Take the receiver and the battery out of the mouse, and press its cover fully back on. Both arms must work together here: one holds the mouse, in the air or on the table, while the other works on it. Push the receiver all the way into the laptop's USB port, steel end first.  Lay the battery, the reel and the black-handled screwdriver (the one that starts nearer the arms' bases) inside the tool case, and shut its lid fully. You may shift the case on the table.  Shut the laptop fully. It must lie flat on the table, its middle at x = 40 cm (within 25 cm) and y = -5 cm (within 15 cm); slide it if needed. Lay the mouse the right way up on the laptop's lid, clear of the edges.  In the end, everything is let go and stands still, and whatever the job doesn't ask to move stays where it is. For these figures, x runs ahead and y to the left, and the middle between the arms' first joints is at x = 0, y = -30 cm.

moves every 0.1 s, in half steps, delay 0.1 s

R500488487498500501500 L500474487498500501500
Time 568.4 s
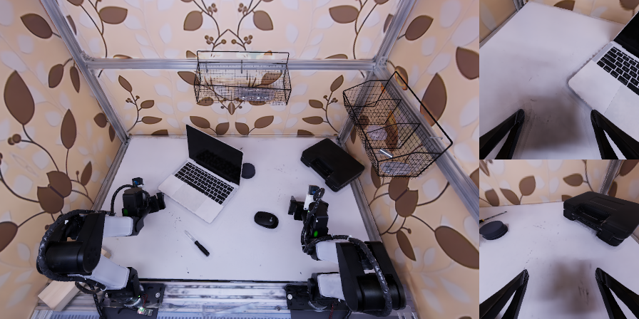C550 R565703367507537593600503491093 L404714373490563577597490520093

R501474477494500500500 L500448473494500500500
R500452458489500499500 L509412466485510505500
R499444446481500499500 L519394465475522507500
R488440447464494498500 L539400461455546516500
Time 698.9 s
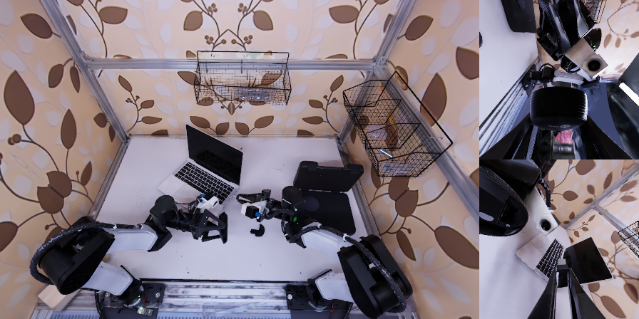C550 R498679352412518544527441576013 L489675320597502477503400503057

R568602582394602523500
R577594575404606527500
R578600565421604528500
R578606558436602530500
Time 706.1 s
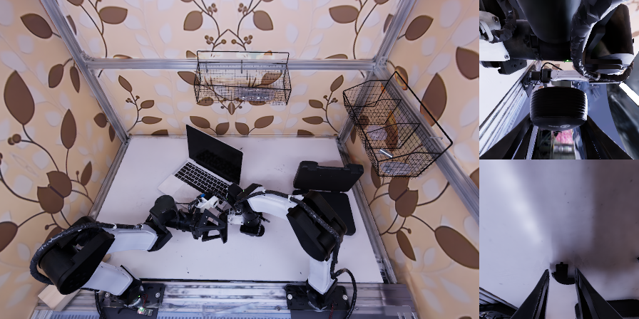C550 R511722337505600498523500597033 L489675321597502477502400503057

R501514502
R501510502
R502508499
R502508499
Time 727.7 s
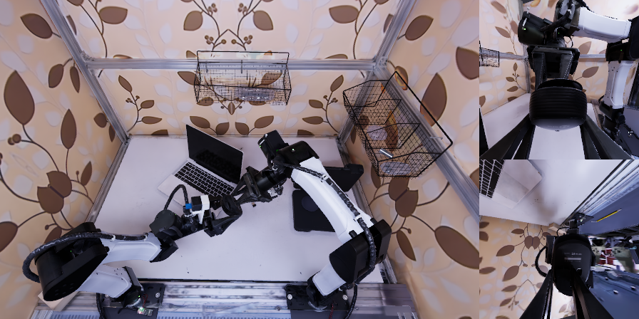C550 R496655334425563480528503404022 L496655331593477528528495404057

R491510484467502501500 L503494491480506489490
R491508484470502503500 L502494493482506489490
R490508486474500504500 L501494496489504491490
R488506487478500504500 L499492498493502492490
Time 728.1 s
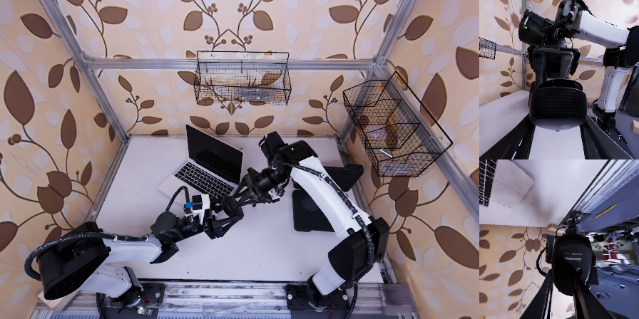C550 R496655333426563477525495403022 L497655330593477528525486404057

R488506487481498506500 L498492499496500493490
R486506489481498506500 L498492499
R486504489483496505500 L498492501
R486504489483496505500 L498492501
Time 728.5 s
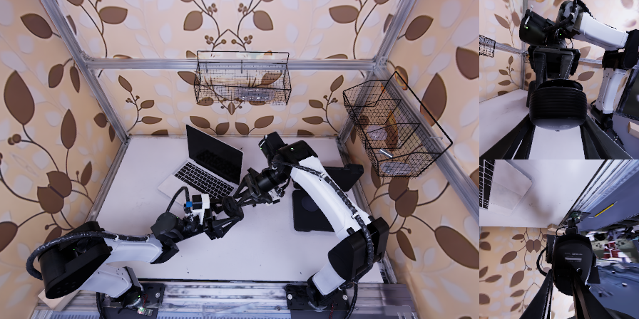C550 R496655333426563477525493403022 L497655329593477528524484404057

R486504489483496507500 L498492501
R486504489485496506500 L498490501
R486502489485496506500 L498490501
R486502489485496506500 L498490501
R486502489485496506500 L498490501
R486502489485496506500 L498490501
R486502489485496506500 L498490501
R489502491485496505500 L498490501
R491500492484496503500 L498490501
R492498494485496500500 L498490501
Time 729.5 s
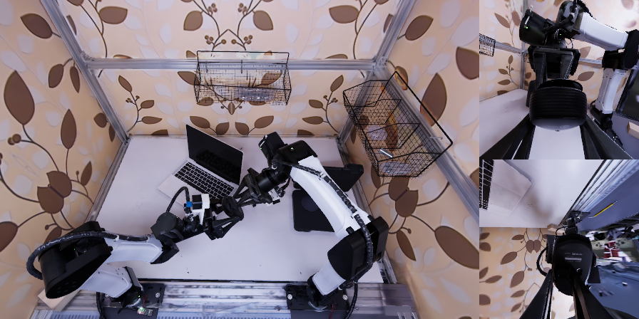C550 R496656333426563476524492403022 L497656329593477528524483404057

R493498496485496500500 L498490501
R494496495487496500500 L498490501
R497496497489496499500 L499492498
R499494496491496498500 L499492498
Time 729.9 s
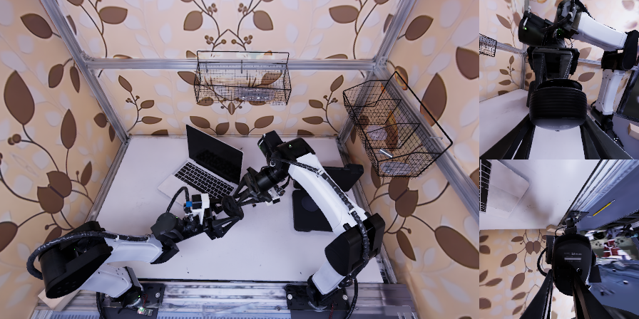C550 R496655333427563474525489404022 L497655330593476529525483405057

R501496498491498497500 L500494500
R501498498493498498500
R501500498493498498500
hold
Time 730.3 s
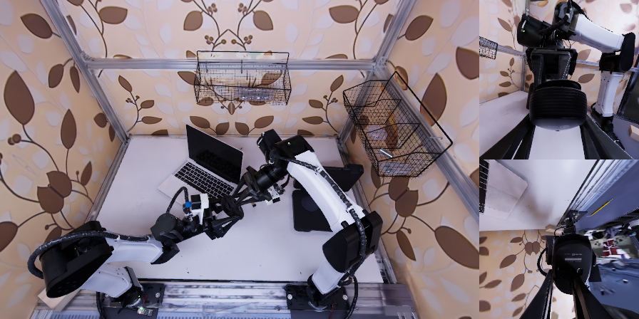C550 R496654333428563473525487404022 L497654329592474529525484405057

hold
hold
hold
hold
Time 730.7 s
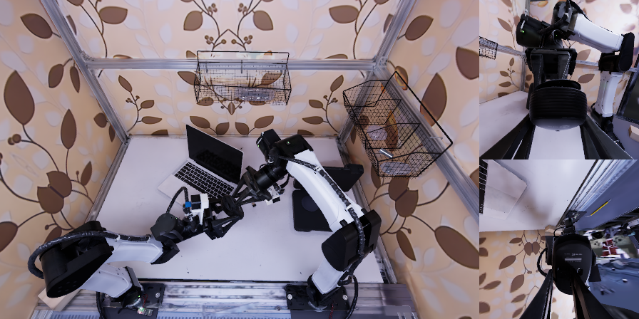C550 R496655333428563471526486404022 L497654329592474529525483405057

hold
hold
hold
hold
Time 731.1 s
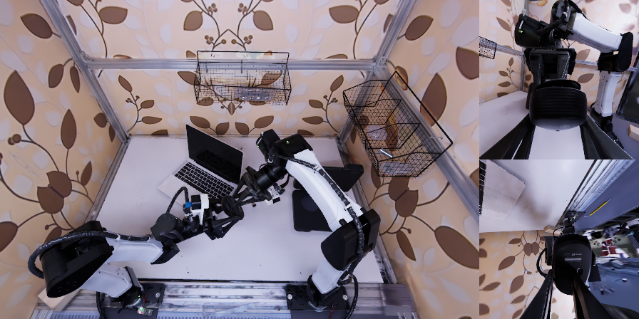C550 R496655333429563471526485405022 L497654329592474528524484404057

hold
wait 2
R502498499500500500507
R503498497500500500507
R503498497500500500505
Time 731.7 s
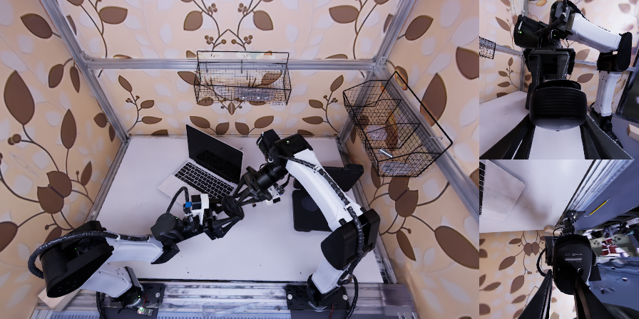C550 R497655333428563471526485405028 L497654329593474527524484404057

R503496495
R503498495
R503498495
R503496495
R503498495
R503496495
R501498496
R501498498
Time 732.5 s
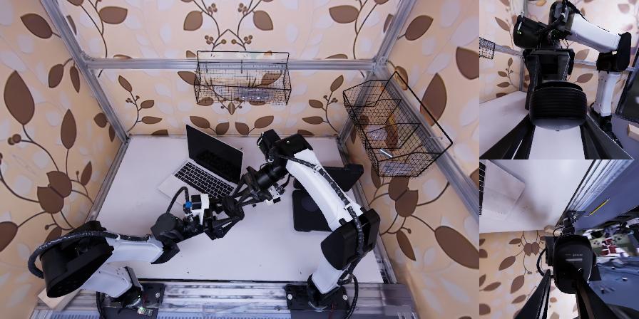C550 R497655333428563470526484405029 L497654329593474527524484404057

hold
R501496498
hold
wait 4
R507494502502500501500
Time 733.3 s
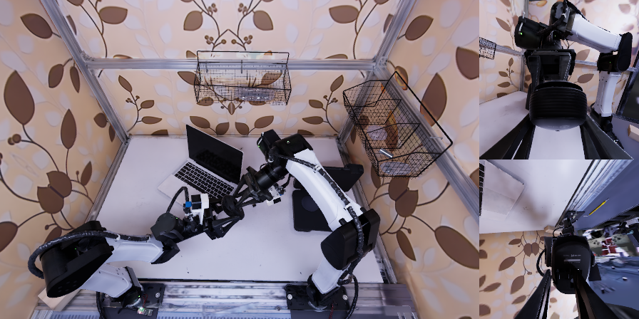C550 R497655332429563470526484405029 L497654329592474528524484404057

R512490505503500503500
R517486508506498505500 L499504496
R519482509506498507500 L499504496
R510472505503500512500 L501504496
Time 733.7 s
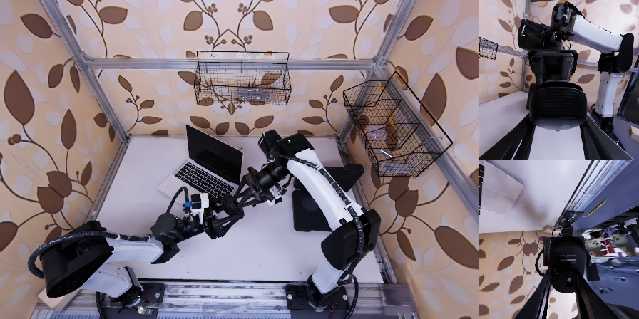C550 R499654332428563470527485405029 L497654330592474529525483405057

R500466500500500515500 L501504496
R490460495497502520489 L501504496
R485454490498502521489 L499504496
R483466491499504517494 L499504496
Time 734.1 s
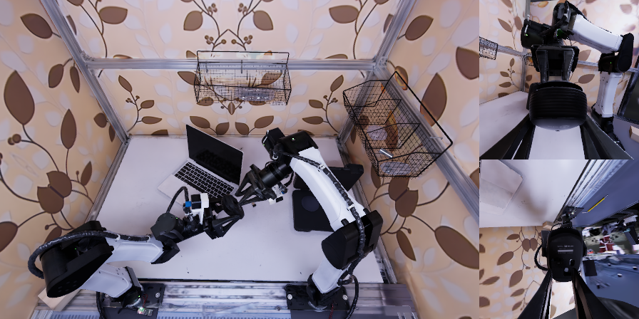C550 R498650331424558469528486405019 L497654330592474529525483405057

R479478494500504513500 L499504496
R477494499498504507500 L499504496
R476504503 L499504496
R477510507 L499502496
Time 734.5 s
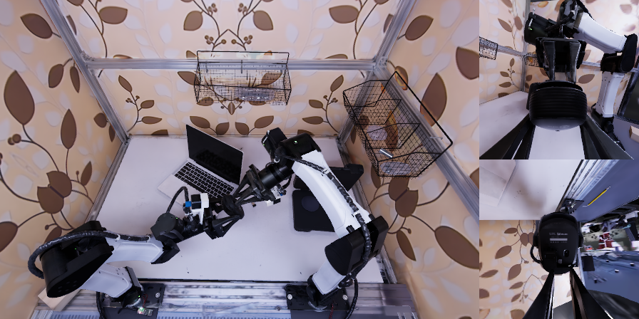C550 R496647329422555469529487405019 L497654330592474529525483405057

R479508506 L499504498
R480508504
R478508502
R476508503
